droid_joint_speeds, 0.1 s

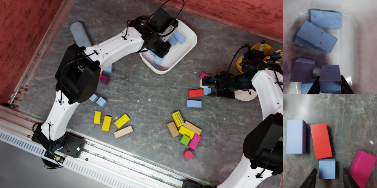R joints 4 134 103 -66 -27 -105, 410 -200 30, -13 44 -89, 95 30 0, 40. L joints -24 138 113 -39 11 -5, 504 43 45, 31 -34 -89, -41 -89 20, 29. Camera 125 13 786, 21 7 -97, 35 -94 1

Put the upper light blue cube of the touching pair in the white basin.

[0.00, -0.01, -0.03, 0.02, 0.00, 0.00, 0.56, 0.02, 0.01, 0.01, -0.01, 0.00, 0.01, 0.79]
